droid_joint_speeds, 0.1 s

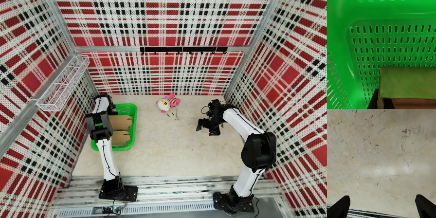R joints 14 108 91 -68 -15 21, 355 -171 118, 2 27 -96, -12 -96 -27, 87. L joints 21 138 119 -73 -1 14, 431 473 31, -3 2 -100, 12 -99 -2, 4. Camera -119 70 855, 66 3 -75, 7 -100 2

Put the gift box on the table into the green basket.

[0.00, 0.00, 0.00, 0.00, 0.00, 0.00, 0.00, 0.00, 0.05, 0.02, -0.02, 0.03, -0.01, 1.00]
